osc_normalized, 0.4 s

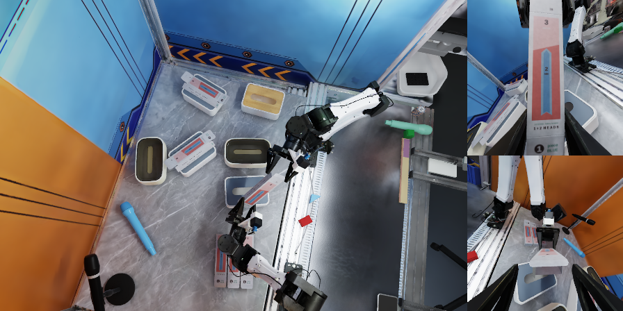R 150 -73 279, 27 91 -31, 87 -9 49, 79. L 231 30 170, -12 -99 -9, -86 15 -48, 48. Camera 250 190 1299, 6 -28 -96, -98 -20 0

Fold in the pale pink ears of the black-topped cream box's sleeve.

[0.017, -0.012, -0.006, 0.006, 0.008, -0.021, -0.33, 0.000, 0.000, 0.000, 0.000, 0.000, 0.000, 0.22]
